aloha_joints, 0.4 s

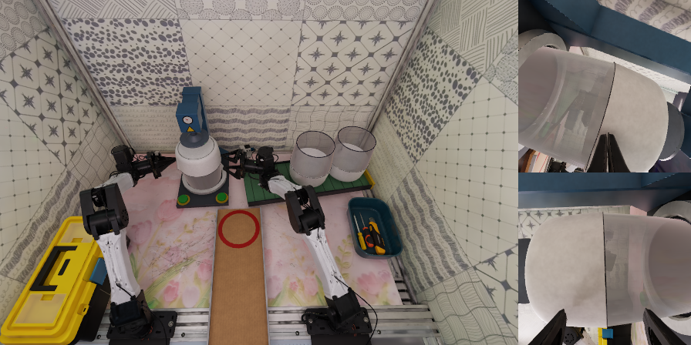R joints 22 154 121 34 -56 91, 560 78 137, 20 98 0, -3 0 -100, 74. L joints 16 141 105 11 82 -84, 570 299 144, 41 -91 -6, 33 9 94, 3. Camera -110 -44 889, 63 -2 -77, -2 -100 1
[0.281, 2.458, 1.827, 0.186, 1.423, -1.463, 0.03, 0.392, 2.695, 2.104, 0.593, -0.980, 1.582, 0.80]

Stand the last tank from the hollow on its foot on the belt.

[0.281, 2.455, 1.818, 0.175, 1.418, -1.457, 0.02, 0.394, 2.693, 2.104, 0.597, -0.978, 1.579, 0.80]
